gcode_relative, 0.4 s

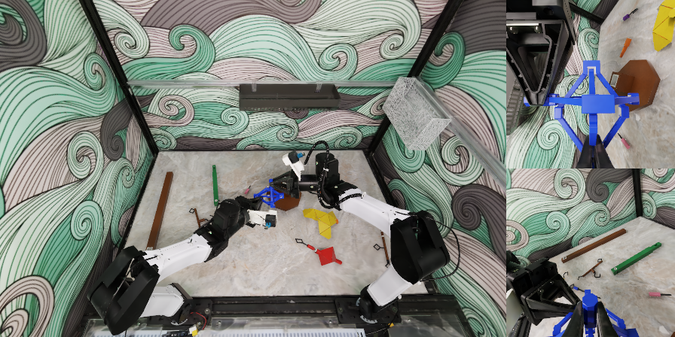R 346 -3 242, 15 97 -20, 91 -21 -36, 13. L 312 43 191, 75 -62 -23, -38 -12 -92, 4. Camera -135 75 876, 65 -1 -76, -1 -100 1

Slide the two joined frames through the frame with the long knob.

T1 G91 G1 X0.2 Y0.2 Z-0.5 A0.0 B0.2 C-0.4 S0.0
T2 G91 G1 X0.2 Y-0.4 Z-0.3 A0.0 B0.0 C0.0 S0.0
